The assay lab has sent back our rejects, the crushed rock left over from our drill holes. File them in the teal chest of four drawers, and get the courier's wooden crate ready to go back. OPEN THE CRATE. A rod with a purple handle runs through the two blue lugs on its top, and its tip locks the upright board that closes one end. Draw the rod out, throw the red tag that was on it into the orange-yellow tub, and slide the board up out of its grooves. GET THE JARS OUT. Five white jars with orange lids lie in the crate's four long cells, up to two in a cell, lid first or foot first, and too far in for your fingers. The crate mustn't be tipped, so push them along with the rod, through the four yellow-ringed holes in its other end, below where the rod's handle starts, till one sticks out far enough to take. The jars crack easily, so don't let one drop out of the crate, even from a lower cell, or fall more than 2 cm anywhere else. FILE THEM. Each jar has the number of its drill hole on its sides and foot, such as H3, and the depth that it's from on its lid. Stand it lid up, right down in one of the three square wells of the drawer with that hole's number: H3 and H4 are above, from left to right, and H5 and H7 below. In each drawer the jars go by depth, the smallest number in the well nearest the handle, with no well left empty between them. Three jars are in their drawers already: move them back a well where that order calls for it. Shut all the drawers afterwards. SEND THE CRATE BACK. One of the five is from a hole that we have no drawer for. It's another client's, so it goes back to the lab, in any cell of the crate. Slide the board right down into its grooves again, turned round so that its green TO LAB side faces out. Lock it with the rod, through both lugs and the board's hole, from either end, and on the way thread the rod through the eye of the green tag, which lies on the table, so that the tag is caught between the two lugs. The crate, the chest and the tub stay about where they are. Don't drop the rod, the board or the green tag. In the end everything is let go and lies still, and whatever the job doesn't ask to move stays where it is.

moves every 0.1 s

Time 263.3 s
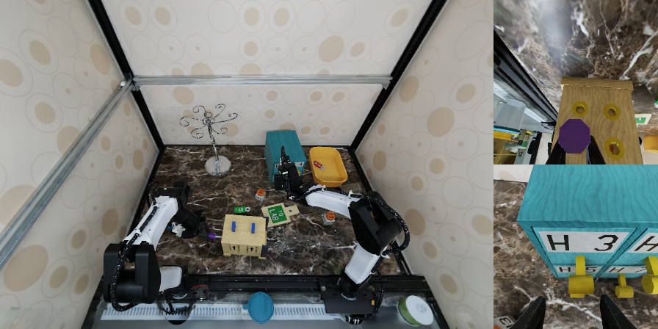C550 R543696393491561579599501511050 L467694322554583486507512599017

R503502511
R503502510
R503502510
R503502510
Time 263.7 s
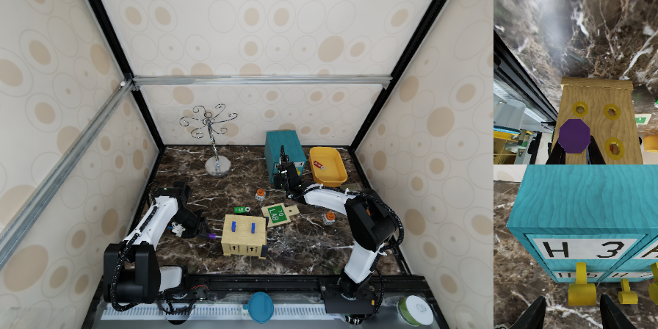C550 R543697395491561579599501511050 L467694322554583486507512599017

R504501508
R504499506
R504497505
R504497504
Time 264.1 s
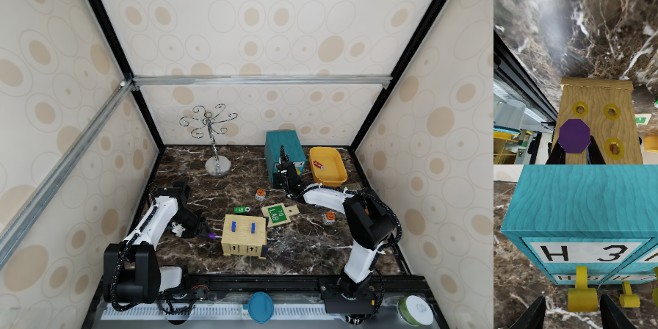C550 R543698396491561579599502511050 L467694322554583486507512599017

R504498504502500499495
R505499503501500499495
R504499503501500499494
R503501501500500499494
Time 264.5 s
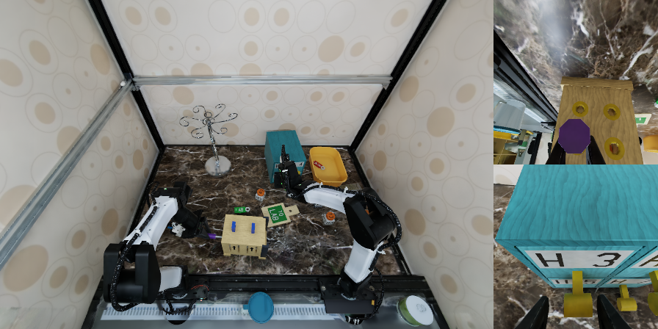C550 R544697397491560579599501510043 L467694322554583486507512599017

R501501500500500499494
R500501499500500500494
R500501499500500500494
R500501499500500500494
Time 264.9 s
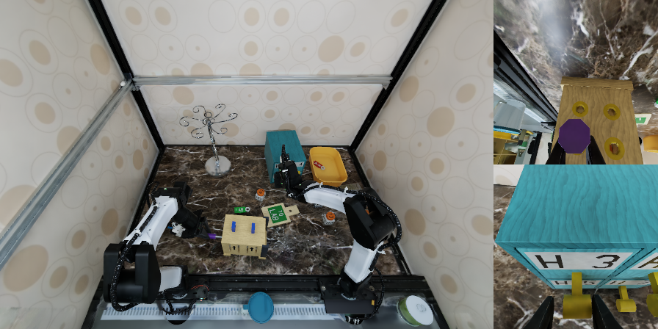C550 R544697397491560580599501511034 L467694322554583486507512599017

R501502499500500500494
R501502499499500500494
R501502499499500500494
R500503498499500500494
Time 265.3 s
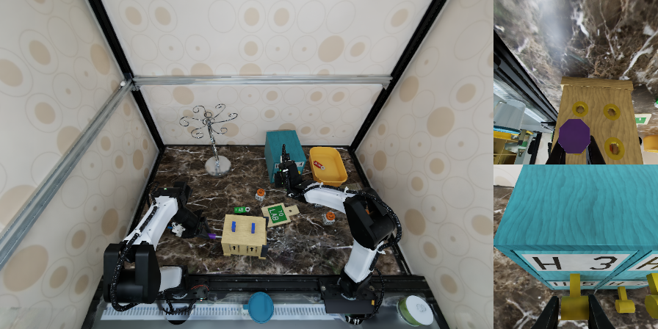C550 R544697398491560580599501510025 L467694322554583486507512599017

R499502498499500500494
R499502498499500500494
R500502498499500500494
R500502499499500500495
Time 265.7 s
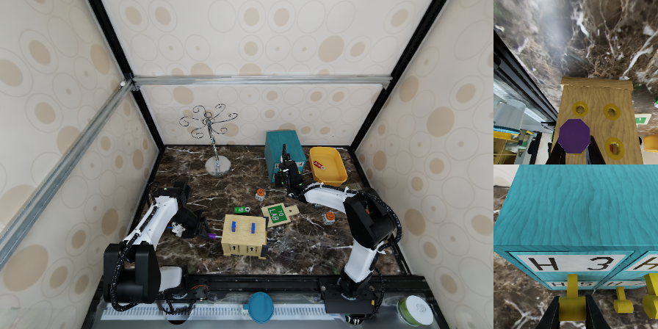C550 R545697398492560580600501510022 L467694322554583486507512599017

R500502498499500500495
R500502499499500500507
R500502499
R500502499
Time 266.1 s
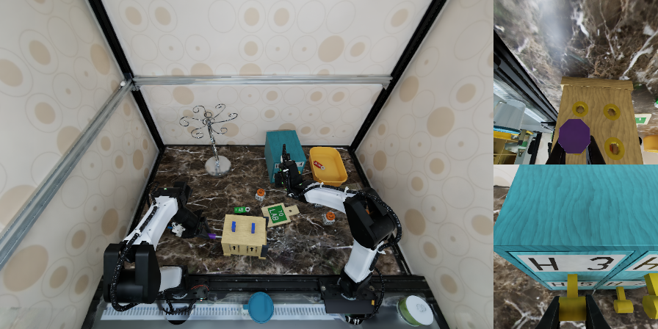C550 R545697398492560580600501510022 L467694322554583486508512599017

R500502499
R500502499
R500502499
R500502499
R500502499
R500502499
R500502499
R501502499
R500502499
R500502499
R500502499
R500502499
R500502499
R500502499
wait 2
R500502499
R501502486500501499500
R502503474500502499500
R505504461500503499500
R507504454500503498500
R509505452499503498500
